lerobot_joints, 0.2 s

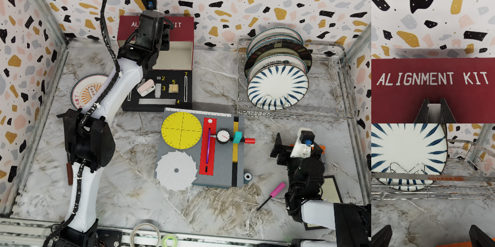R joints 3 88 10 61 8 -1, 351 -310 88, 96 -9 -26, -8 -100 5, 93. L joints -18 134 127 -24 -18 -10, 638 166 220, 87 5 -48, 6 -100 0, 14. Camera -7 22 887, 43 2 -90, 8 -100 1
{"right_j1.pos": 3.2, "right_j2.pos": 88.0, "right_j3.pos": 10.1, "right_j4.pos": 61.1, "right_j5.pos": 7.8, "right_j6.pos": -1.2, "right_grip.pos": 100, "left_j1.pos": -17.6, "left_j2.pos": 134.5, "left_j3.pos": 126.8, "left_j4.pos": -24.0, "left_j5.pos": -17.8, "left_j6.pos": -10.4, "left_grip.pos": 15}

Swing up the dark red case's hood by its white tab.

{"right_j1.pos": 3.2, "right_j2.pos": 88.0, "right_j3.pos": 10.1, "right_j4.pos": 61.1, "right_j5.pos": 7.8, "right_j6.pos": -1.2, "right_grip.pos": 100, "left_j1.pos": -17.9, "left_j2.pos": 133.8, "left_j3.pos": 126.9, "left_j4.pos": -27.3, "left_j5.pos": -17.1, "left_j6.pos": -10.2, "left_grip.pos": 0}
